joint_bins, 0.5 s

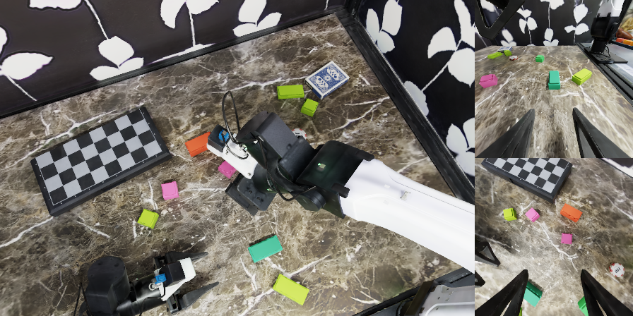R joints 31 91 67 -34 -4 -5, 343 -91 138, 42 32 -85, 59 -80 -1, 73. L joints -27 110 22 57 58 27, 221 32 50, 2 -97 -26, -100 -2 1, 55. Camera 137 -8 759, 37 -13 -92, -36 -93 -1

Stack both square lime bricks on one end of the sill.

151 165 163 121 133 136 174 128 128 128 127 128 128 153
